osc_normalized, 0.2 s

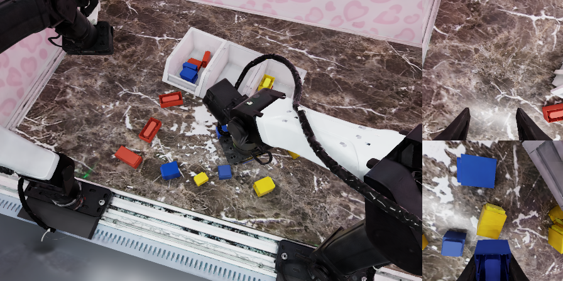R 201 -79 73, 21 -3 -98, 59 -79 15, 31. L 336 334 151, 38 12 -92, 29 -96 0, 51. Camera -93 -75 714, 42 11 -90, 27 -96 1

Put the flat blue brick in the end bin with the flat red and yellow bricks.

[0.133, -0.024, 0.018, -0.014, -0.024, -0.155, 1.00, 0.000, 0.000, 0.000, 0.000, 0.000, 0.000, -0.13]
